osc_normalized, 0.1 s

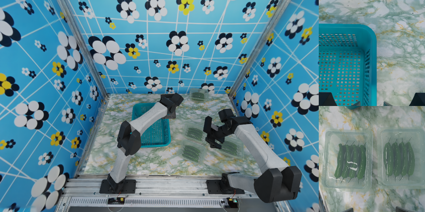R 217 -254 135, 14 39 -91, 94 -35 0, 73. L 383 12 143, 55 3 -83, 6 -100 0, 40. Camera -123 60 875, 64 1 -77, 0 -100 -1

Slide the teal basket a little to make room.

[0.000, 0.000, 0.000, 0.000, 0.000, 0.000, -1.00, 0.000, 0.000, 0.000, 0.000, 0.000, 0.000, -0.09]
